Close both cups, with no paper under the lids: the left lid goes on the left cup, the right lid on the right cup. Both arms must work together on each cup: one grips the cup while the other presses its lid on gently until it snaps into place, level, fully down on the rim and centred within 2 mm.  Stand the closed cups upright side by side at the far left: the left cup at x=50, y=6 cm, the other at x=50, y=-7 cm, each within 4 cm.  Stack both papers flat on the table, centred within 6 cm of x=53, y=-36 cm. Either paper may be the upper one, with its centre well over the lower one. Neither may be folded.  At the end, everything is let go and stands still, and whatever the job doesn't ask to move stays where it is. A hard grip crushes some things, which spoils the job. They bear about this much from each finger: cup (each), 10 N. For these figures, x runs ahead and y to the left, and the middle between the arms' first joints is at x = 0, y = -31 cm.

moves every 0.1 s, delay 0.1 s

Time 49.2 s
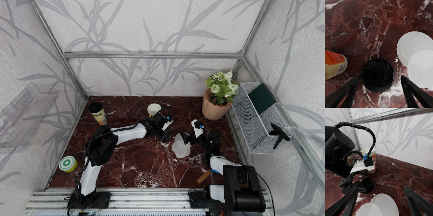C550 R534681369441515579580501560094 L505712377540583538569500428085

L499522501
L499522500
L498521500
L499519500
L499517501
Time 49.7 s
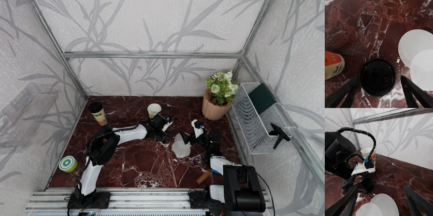C550 R534681369441515579580501560094 L505715377540583539569500428085

L499516501
L498515500
L498514500
L498515500
L498513500
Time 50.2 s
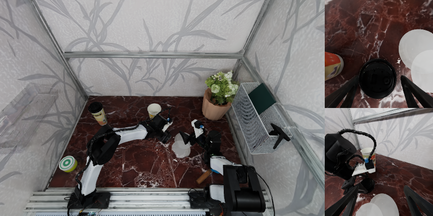C550 R534681369441515579580501560094 L506716378540583539569500428085

L498508500
L499502500
hold
hold
L498499501
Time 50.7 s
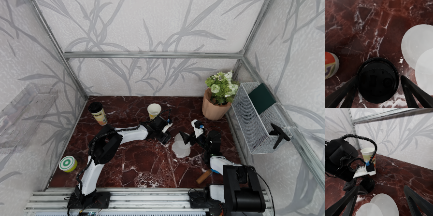C550 R534681369441515579580501560094 L505719377539584538569500428085

L498499501
L497499502
L496499502
L496499502
L496499502
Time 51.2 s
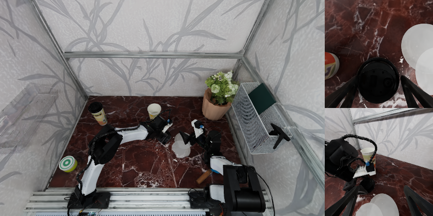C550 R534681369441515579580501560094 L505719378539584538568501427085

L497499502500500500495
L497499502500500500495
L497499501500500500495
L498499500499500500495
L499499499499500500495
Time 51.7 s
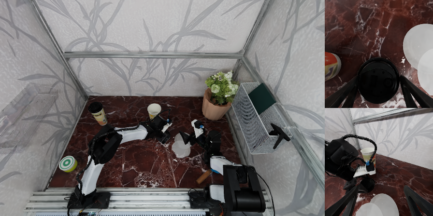C550 R534681369441515579580501560094 L505719378539584538568501427081

L499499499499500500495
L499499499499500500509
hold
L499497499
L499495499
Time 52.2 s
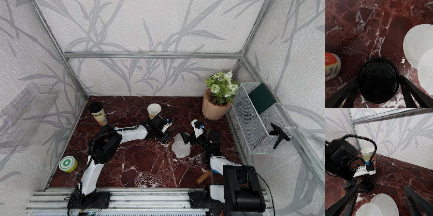C550 R534681369441515579580501560094 L505719378539584538568501427080

L498488499
L497480499
R495501503 L488470497
R491502505 L480460497501501499500
R481504510501501501500 L473454497503502498500
R475505516503502502500 L468455497504503497500
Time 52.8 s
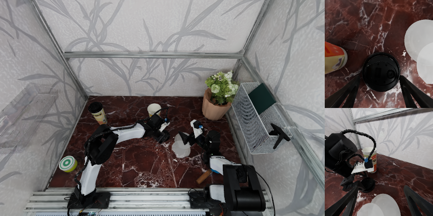C550 R531682369439517578579501561094 L497713377537586535569500427080

R472502521505503503500 L467461495503504497500
R483494519506504503500 L480474496503504498500
R481486524509505504500 L480476495502504499500
R475484528511505505500 L478475494503505498500
R465490530510504505500 L470471492502505498500
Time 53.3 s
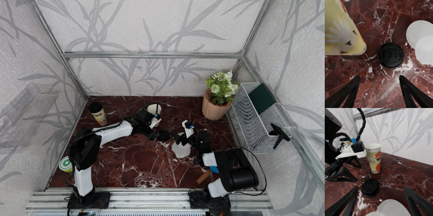C550 R520688374438516577578502562094 L485705375538586534567500426080

R475491524508504504500 L477472496503504498500
R477488524509506505500 L478470498504505497500
R475487526510506506500 L477474495503506498500
R465493528509505506500 L469474492502506499500
R474494522507504505500 L476476496503505499500
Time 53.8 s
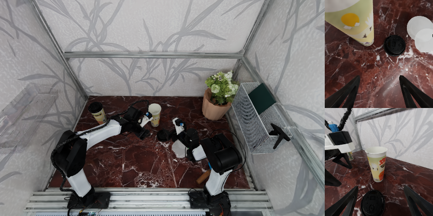C550 R507691381439512578579501562094 L471697374539585534566499425080

R481491520507505505500 L477474497503506498500
R485490518507505505500 L476476496502507498500
R480493519506504505500 L469475496501507498500
R483495514504503504500 L476478497502506499500
R490495511503503504500 L478476496503507499500
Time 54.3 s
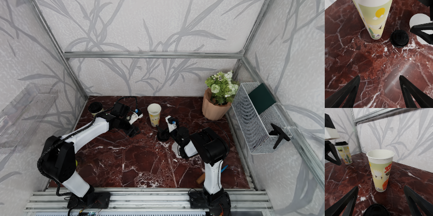C550 R499691386440507580580500560094 L457690374540585533565499424080

R496494508503503503500 L477473496503508498500
R497495508503502503500 L472469497503509498500
R496496507503502503500 L478469501504507497500
R496495506503501503500 L480467501505508497500
R496495505502501502500 L479468499505509498500
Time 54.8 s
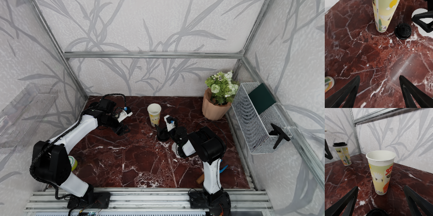C550 R498691388441506581581500559094 L445685373542586530562497422080

R497494504502501502500 L473466499504509498500
R497494504502501502500 L478469500505507498500
R497495504502501502500 L479469499504508498500
R498498502 L478470497504510498500
L472467498504510498500
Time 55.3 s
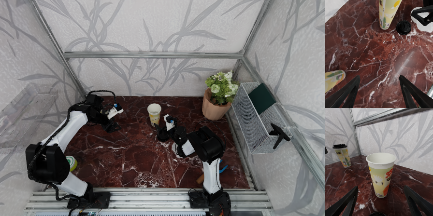C550 R497689389441503581581500559094 L433677373544585529558498419080

L479475499503508498500
L483482497501508498500
L487487496499509498500
L487486498499508497500
L486485500500506498500
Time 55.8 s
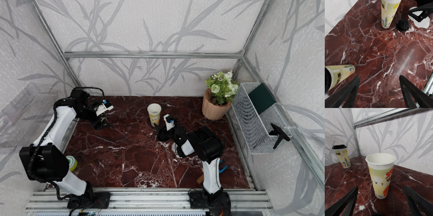C550 R497689389442503581581500558094 L421670374545585529555499416080

L491487499501506497500
L496489499501506497500
L497491500501505497500
L498491502501505498500
L498491502501504498500
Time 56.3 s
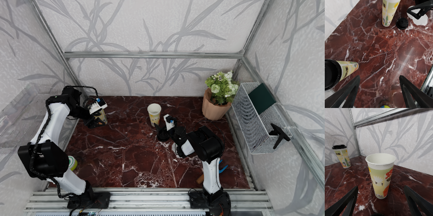C550 R497689389442503581581500558094 L416667373546584527552499414080

L498491503501504498500
L497491502501503497500
L499492503501503497500
L502493502501503497500
L504494503501503497500
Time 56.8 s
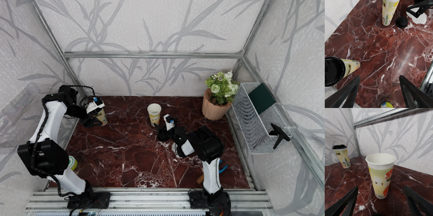C550 R497689389442503581581500558094 L413666373547584527550499414080

L505495503501502498500
L505495504501502498500
L505495504502502498500
L504495503501501498500
L504497501
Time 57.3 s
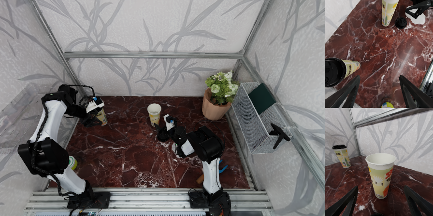C550 R497689389442503581581500558094 L414665374548584526549499413080

L503498501
L502500500
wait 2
R507499496 L507504500
R515497493499500499500 L515507501
R527494486498499498500 L528513501500498500500
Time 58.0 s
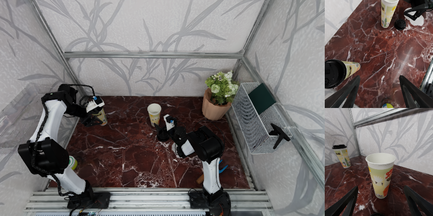C550 R498691388442505581581501558094 L416665374549583525548498413080

R536485483498499498500 L535516500500496500500
R539479483 L535513501502494501500
R538481481499498498500 L533508505505492502500
R536489479497497497500 L532508507506490503500
R537493477495497496500 L533510508505490503500
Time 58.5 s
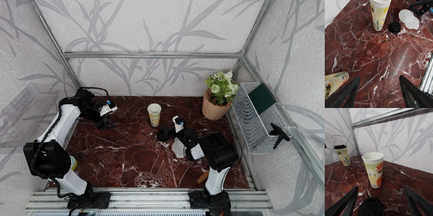C550 R513685381443507582582502557094 L433673372551583522548494413080

R526496482496496496500 L521506509505490503500
R524498481496496496500 L521506511505490502514
R526501480495495496500 L523507510506490502500
R533500477494496495500 L530510509506490502496
R525498482496497496500 L524505507506492502495
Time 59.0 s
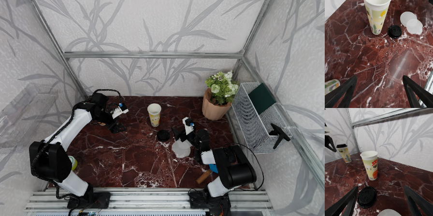C550 R527681375443511582582502557094 L447679372548584523552494415088

R516501483496496497500 L523504510506491502500
R511508484494495497500 L524505512506490501500
R513508484494496497500 L531511511506490502500
R512504488496497498500 L524511509505491502500
R505503490498497498500 L524514511504490502500
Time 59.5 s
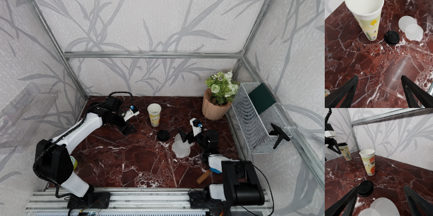C550 R534679371442514580581501558094 L461682371547584527554496416087

R501506492498497498500 L525516513504489501500
R501505493498498499500 L531520514503489501500
R502503495 L525516511503492501500
R502501496 L525515512504491501500
R502501497 L527512513505490501500
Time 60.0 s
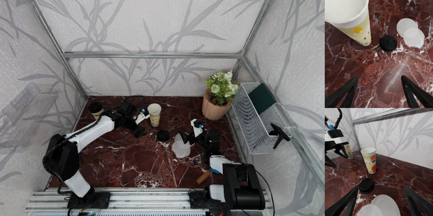C550 R533681370441516579580502560094 L472688371545585527558495419087

R501500498 L533513515506490501500
L527509513506491500500
L528505517507491499507
L531502519507490499507
L537505520507490499500
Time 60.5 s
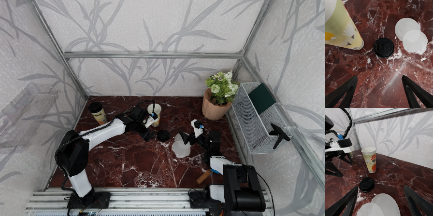C550 R534681369440516578580502560094 L484696371542586529562496422094

L530504516507491499500
L528509515506491499495
L527511518507491499495
L529511522507491499495
L524518522507492499500
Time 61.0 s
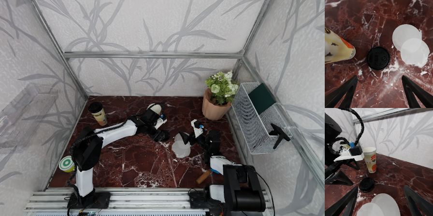C550 R534681369440516579580502560094 L497703372540586531566497425089

L520519521506493499500
L514516521507494498500
L510514521507494498500
L507510519507495498500
L506507518507495498500
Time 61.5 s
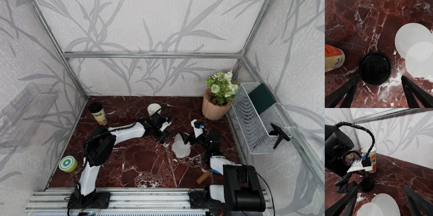C550 R534681369440516579580502560094 L503713374539587531567497426088

L504504516507496498500
L503503514507496498500
L502503513506496498500
L500506511506496499500
L498511509505496500500
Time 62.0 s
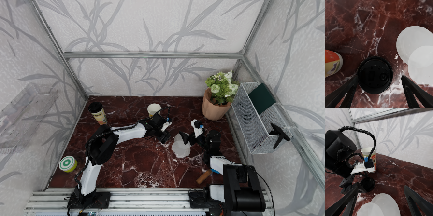C550 R534681369440516579580502560094 L505715376541585534567497426088

L497513508504496501500
L496513508504496501500
L496512507503496501500
L495512505503496502500
L494512504502496502500
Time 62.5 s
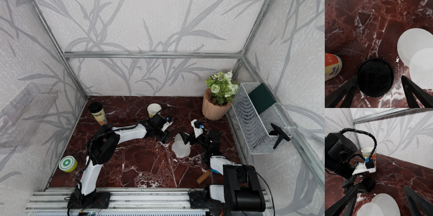C550 R534681369440516579580502560094 L506715377542583535567497426088

L493512504502496503500
L493512503502496503500
L493512503502496503500
L494508504502497502500
L499499505503498500500
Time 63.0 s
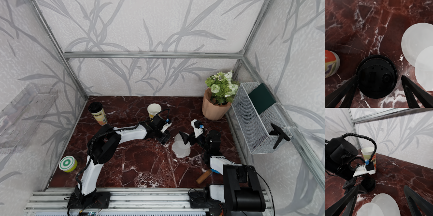C550 R534681369440516579580502560094 L504719377540584536569499427088

L499498504
L500498502
L500498501
hold
hold
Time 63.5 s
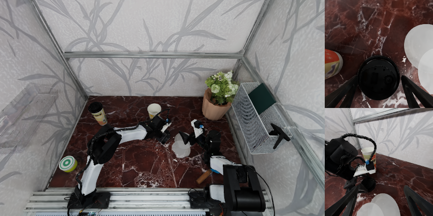C550 R534681369440516579580502560094 L504719378539584538570501428088

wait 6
L501498501
L501498502
L502498503
L502498504
L503497503
L503497503
L503497503500500500495
L503497504500500500495
L503497503500500500495
L502499502500500500495
L500502500499500501495
